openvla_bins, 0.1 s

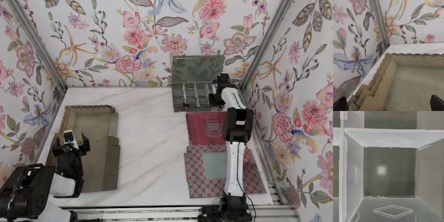R 290 -49 1140, 1 23 97, 100 -7 1, 23. L -430 121 855, -41 -68 61, 90 -17 41, 95. Camera 900, 2 -61 -79

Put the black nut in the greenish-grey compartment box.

128 128 128 128 127 128 52 128 128 128 128 128 128 255
